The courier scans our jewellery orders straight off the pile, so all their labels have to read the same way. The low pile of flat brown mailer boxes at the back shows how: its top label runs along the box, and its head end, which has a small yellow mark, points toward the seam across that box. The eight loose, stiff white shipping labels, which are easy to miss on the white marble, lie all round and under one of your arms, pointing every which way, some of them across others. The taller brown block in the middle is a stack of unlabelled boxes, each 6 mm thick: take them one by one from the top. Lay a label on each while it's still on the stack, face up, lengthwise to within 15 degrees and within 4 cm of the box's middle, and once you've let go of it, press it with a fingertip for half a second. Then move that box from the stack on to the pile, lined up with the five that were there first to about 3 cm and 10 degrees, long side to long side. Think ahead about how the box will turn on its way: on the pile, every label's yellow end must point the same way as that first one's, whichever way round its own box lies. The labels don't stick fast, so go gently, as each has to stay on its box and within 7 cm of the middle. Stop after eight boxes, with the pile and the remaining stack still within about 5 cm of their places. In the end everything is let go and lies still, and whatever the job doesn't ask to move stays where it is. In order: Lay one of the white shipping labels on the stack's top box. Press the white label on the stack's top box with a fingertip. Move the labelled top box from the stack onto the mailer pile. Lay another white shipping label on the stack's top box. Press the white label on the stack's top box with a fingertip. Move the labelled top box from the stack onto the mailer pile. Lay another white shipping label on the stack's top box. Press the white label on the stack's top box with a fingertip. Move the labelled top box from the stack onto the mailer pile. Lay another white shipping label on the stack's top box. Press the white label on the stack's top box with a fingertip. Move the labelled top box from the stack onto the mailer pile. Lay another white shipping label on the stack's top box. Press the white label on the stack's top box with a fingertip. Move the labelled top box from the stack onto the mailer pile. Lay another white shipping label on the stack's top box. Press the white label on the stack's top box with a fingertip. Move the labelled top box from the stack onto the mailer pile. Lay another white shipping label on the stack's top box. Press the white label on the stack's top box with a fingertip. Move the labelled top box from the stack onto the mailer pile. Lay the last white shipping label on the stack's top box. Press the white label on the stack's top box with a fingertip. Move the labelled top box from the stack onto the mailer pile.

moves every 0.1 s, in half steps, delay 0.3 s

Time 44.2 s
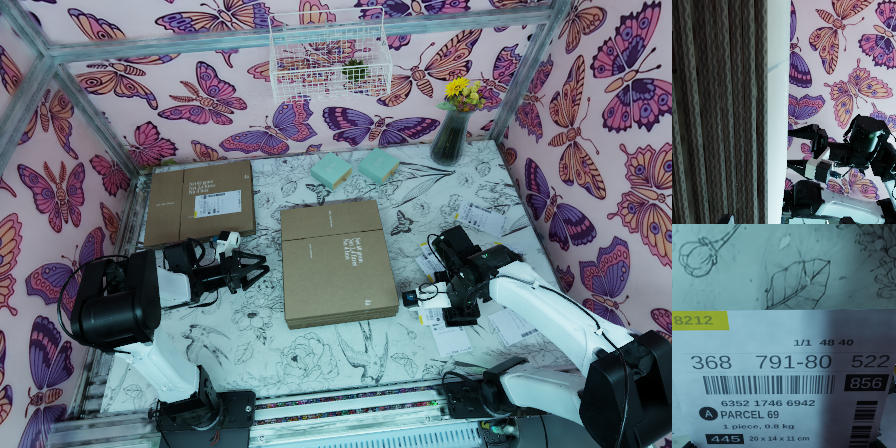C558 R556698319495600508496492600076 L455696342596506528506400503049

R443484515485560498500
R457504509486548497500
R454510518489550497500
R445508526493552498500
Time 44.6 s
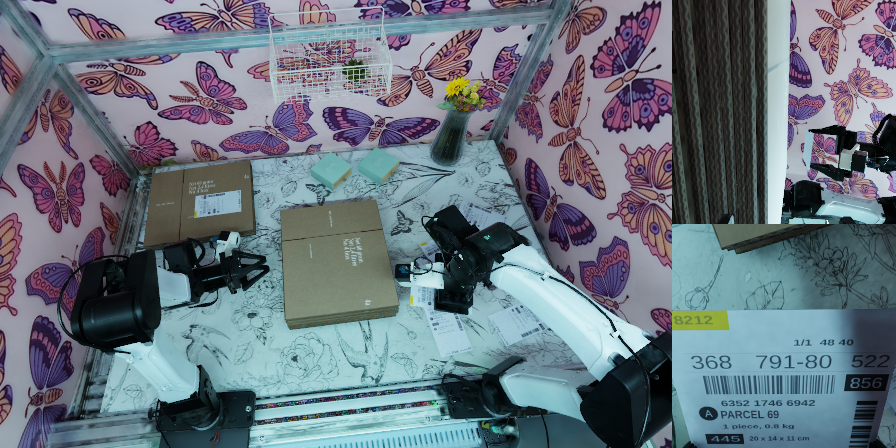C558 R547688322495600506523495597076 L455696342596506528506400503049

R449506525496544498500
R445508532496546498500
R440508536497550500500
R448508532497542500500
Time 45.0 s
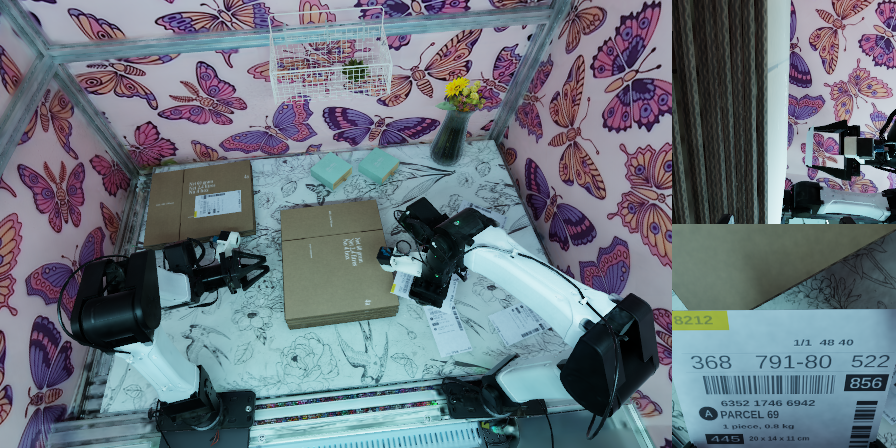C558 R539688326496600503542499591076 L455696342596506528506400503049

R443512533496544498500
R439512534496548498500
R446512530497540497500
R444514530496542498500
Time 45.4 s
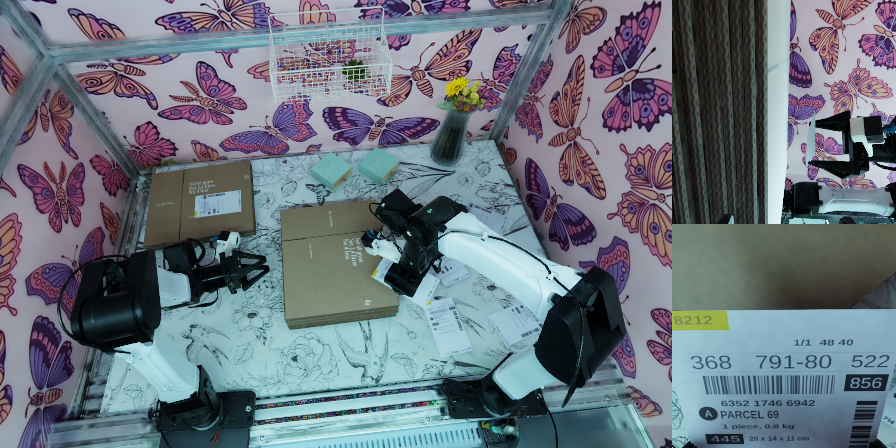C558 R532688330495600503558500582076 L455696342596506528506400503049

R441514533496546498500
R448512529497540497500
R444516527496542498500
R441516527494546497500
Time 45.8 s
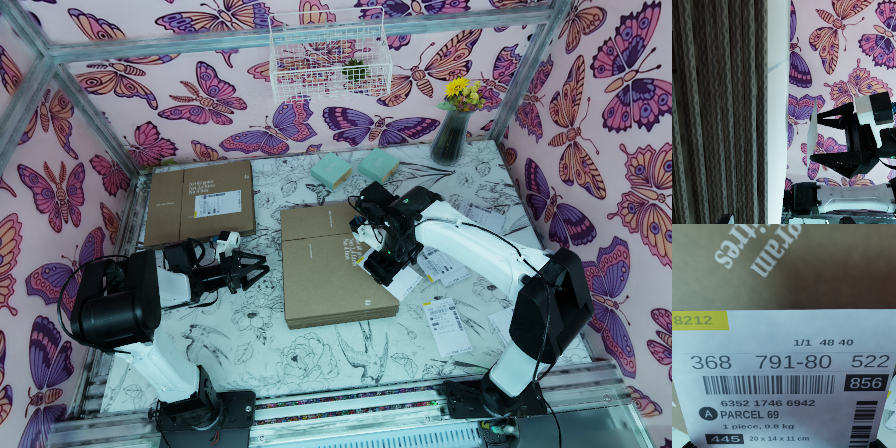C558 R522688337495600503573502569076 L455696342596506528506400503049

R451516526496540496500
R445520529494542497500
R444520527493546495500
R451518523495538494500
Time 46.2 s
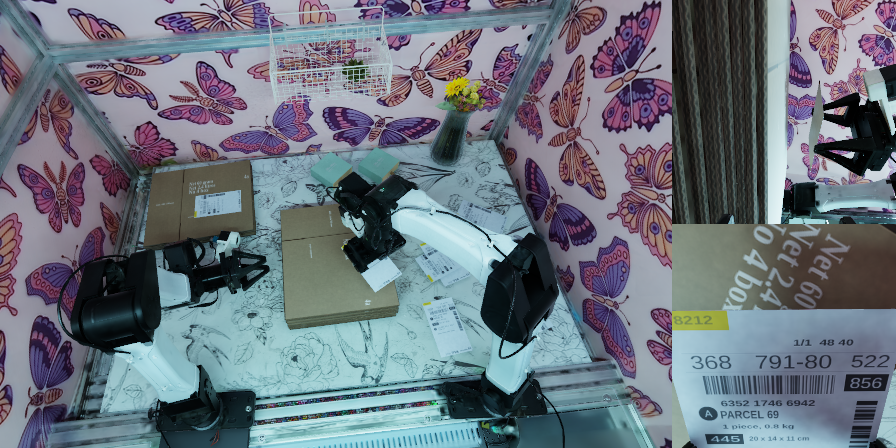C558 R511688343493600505585504553076 L455696342596506528506400503049

R447522525493542493500
R447526522488546490500
R458526519491540490500
R467542511489536488500
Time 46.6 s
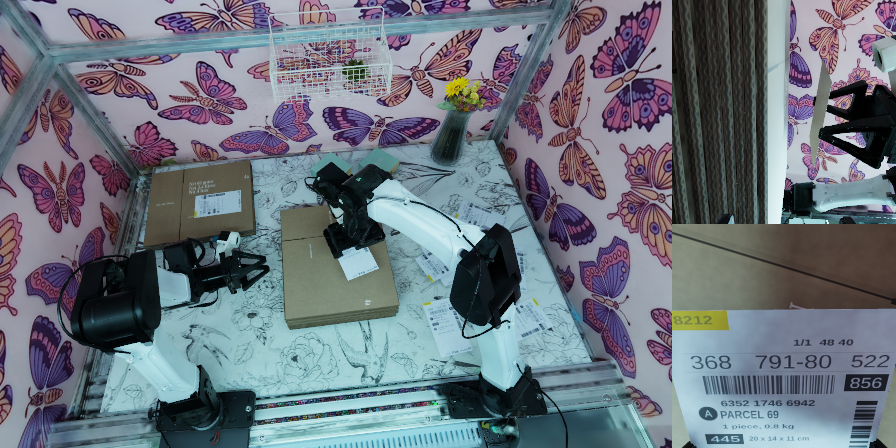C558 R502688348493600505593505537076 L455696342596506528506400503049

R482552501485532484500
R484554501488524484500
R496558496489516485500
R511548485491508484519
